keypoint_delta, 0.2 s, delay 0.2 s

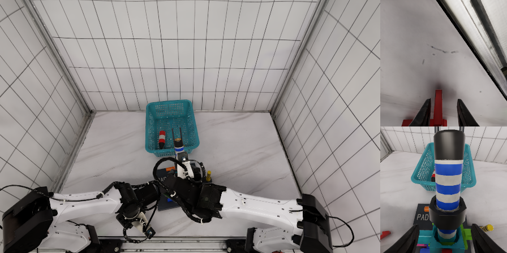R -28 661 347, -20 49 85, 97 0 23, 66. L -229 862 234, -13 99 4, -65 -6 -76, 31. Camera 886, 0 76 65, 100 0 0

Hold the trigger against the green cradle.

R500500500496500499505500501 L502500501501502502507499509
